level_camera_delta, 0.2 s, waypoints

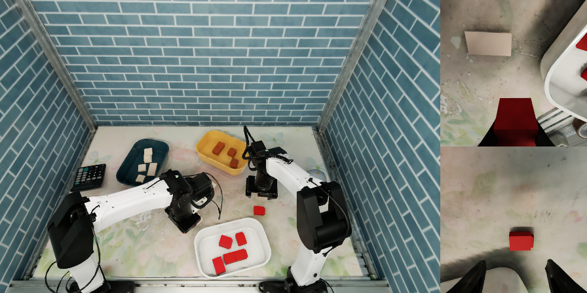R 150 816 439, 0 100 3, 99 0 -10, 65. L -112 794 319, -1 100 -2, 72 0 -69, 31. Camera 901, 0 77 64, 100 -1 0

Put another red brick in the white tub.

R509526477494497500501 L566470470503541496485
